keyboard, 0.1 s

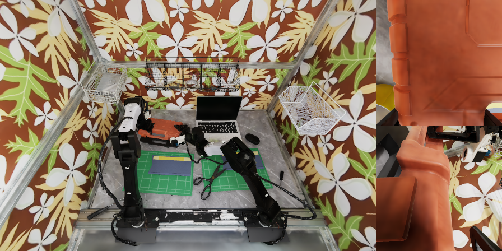R -77 787 590, -80 14 58, 8 -94 34, 68. L -268 776 574, 0 100 0, 98 0 -17, 80. Camera 878, 0 78 63, 100 -1 0

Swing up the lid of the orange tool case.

R> r1 x20 L> f1 s1 z14
